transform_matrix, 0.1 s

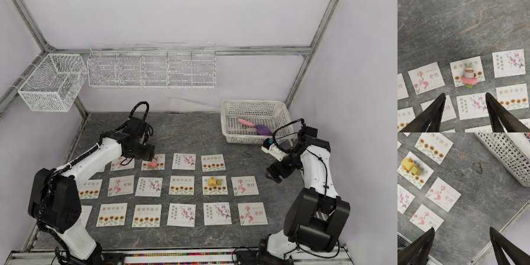R 299 -376 142, 25 22 -94, 64 -76 -1, 91. L 394 164 119, 40 -8 -91, -19 -98 0, 69. Camera -109 -56 883, 63 -2 -78, -2 -100 1
right matrix: 0.722 0.645 0.250 0.299 0.605 -0.764 0.223 -0.376 0.335 -0.009 -0.942 0.142; gripper: 0.091
left matrix: 0.898 -0.189 0.397 0.394 -0.172 -0.982 -0.077 0.164 0.405 0.001 -0.915 0.119; gripper: 0.069

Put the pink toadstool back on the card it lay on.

right matrix: 0.722 0.645 0.250 0.298 0.606 -0.764 0.222 -0.377 0.334 -0.009 -0.942 0.142; gripper: 0.092
left matrix: 0.898 -0.194 0.394 0.386 -0.178 -0.981 -0.076 0.164 0.402 -0.002 -0.916 0.132; gripper: 0.070
